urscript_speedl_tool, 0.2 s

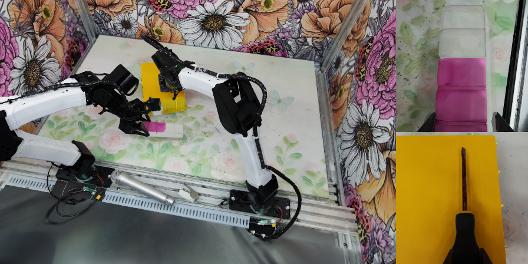R -92 748 732, -14 77 63, 98 0 22, 25. L -163 725 504, 53 85 -2, 1 -3 -100, 55. Camera 852, 1 83 56, 100 -2 0

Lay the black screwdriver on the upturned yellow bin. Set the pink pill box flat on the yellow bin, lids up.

speedl(in_tool([-0.004, 0.002, 0.002, 0.03, -0.02, 0.00]), a=5) # right
rq_move(255) # right
speedl(in_tool([-0.003, -0.001, 0.002, 0.01, -0.02, 0.00]), a=5) # left
rq_move(220) # left
